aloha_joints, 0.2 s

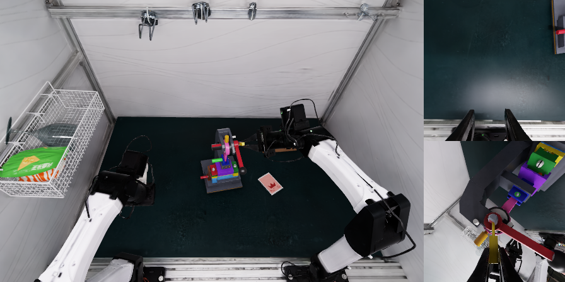R joints 17 92 86 -40 -40 97, 367 -74 276, 31 78 -54, -76 -13 -63, 11. L joints -12 60 60 -70 -4 -12, 214 272 180, 34 0 -94, 1 -100 0, 40. Camera -121 56 877, 64 -1 -77, -1 -100 1
[-0.214, 1.046, 1.047, -1.223, -0.071, -0.208, 0.42, 0.304, 1.598, 1.500, -0.696, -0.704, 1.698, 0.11]

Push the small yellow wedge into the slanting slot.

[-0.214, 1.046, 1.047, -1.223, -0.071, -0.208, 0.43, 0.302, 1.641, 1.506, -0.673, -0.712, 1.699, 0.08]
